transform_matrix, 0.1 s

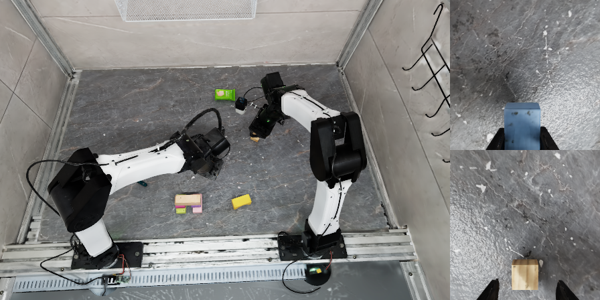R 399 -170 52, 16 28 -95, 86 -51 -1, 50. L 253 0 62, 29 -14 -95, -47 -88 -1, 28. Camera -108 -29 862, 47 -3 -88, -4 -100 1
right matrix: 0.486 0.860 0.155 0.399 0.812 -0.510 0.283 -0.170 0.323 -0.012 -0.946 0.052; gripper: 0.050
left matrix: 0.832 -0.475 0.286 0.253 -0.453 -0.880 -0.144 0.000 0.320 -0.009 -0.947 0.062; gripper: 0.028

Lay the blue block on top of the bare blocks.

right gripper: 0.051
left matrix: 0.578 -0.789 0.208 0.210 -0.745 -0.614 -0.260 0.026 0.333 -0.004 -0.943 0.124; gripper: 0.017
